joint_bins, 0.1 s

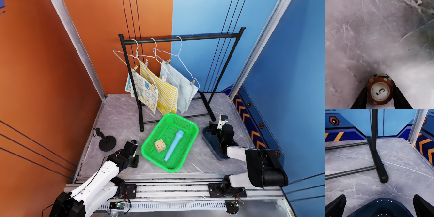R joints 1 83 21 42 9 3, 378 -323 108, 94 -14 -32, -15 -99 1, 93. L joints -25 50 21 -40 -7 -14, 169 239 19, 36 -6 -93, -18 -98 0, 38. Camera -129 54 877, 64 -1 -77, -1 -100 0

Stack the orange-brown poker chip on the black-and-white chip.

128 128 128 128 128 128 255 130 126 127 128 128 130 89
